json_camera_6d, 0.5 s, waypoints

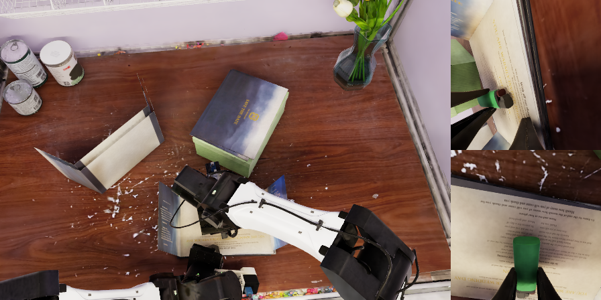R -5 159 850, -1 31 95, 98 -20 7, 23. L -26 224 835, 24 -31 92, -17 92 36, 0. Camera 874, -2 -43 -90
{"right": {"position": [-0.005, 0.159, 0.850], "rotation": [-0.213, -0.930, 0.298, 0.977, -0.201, 0.070], "gripper": 0.023}, "left": {"position": [-0.026, 0.224, 0.835], "rotation": [0.954, 0.247, -0.170, -0.174, 0.918, 0.357], "gripper": 0.000}}

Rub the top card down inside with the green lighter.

{"right": {"position": [0.047, 0.159, 0.850], "rotation": [-0.237, -0.916, 0.325, 0.965, -0.260, -0.030], "gripper": 0.000}, "left": {"position": [-0.047, 0.241, 0.847], "rotation": [0.952, 0.286, -0.112, -0.243, 0.924, 0.295], "gripper": 0.000}}
